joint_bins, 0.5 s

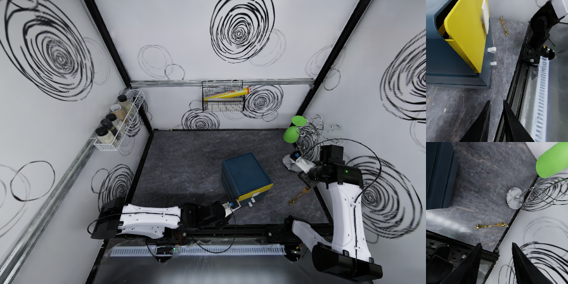R joints -16 56 73 -78 0 -54, 200 -359 268, 46 -12 -88, 52 -77 38, 50. L joints -85 62 33 -12 -13 -9, 70 -10 143, 30 -71 -63, -93 -37 -2, 23. Camera -129 73 893, 65 -1 -76, -1 -100 0

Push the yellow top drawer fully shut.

128 128 128 128 128 128 137 186 122 126 126 173 164 1
